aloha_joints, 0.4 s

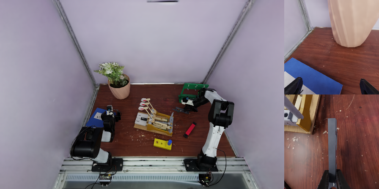R joints -11 126 99 -74 -38 -100, 392 -282 65, -3 64 -76, 99 -8 -11, 10. L joints -3 87 13 58 -14 1, 358 325 95, 94 19 -28, 17 -98 -8, 86. Camera -123 67 884, 64 1 -77, 0 -100 -1
[-0.061, 1.513, 0.222, 1.009, -0.239, 0.021, 1.00, -0.196, 2.206, 1.721, -1.298, -0.668, -1.744, 0.12]

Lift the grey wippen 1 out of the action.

[-0.061, 1.513, 0.222, 1.009, -0.239, 0.021, 1.00, -0.196, 2.250, 1.674, -1.274, -0.679, -1.779, 0.00]
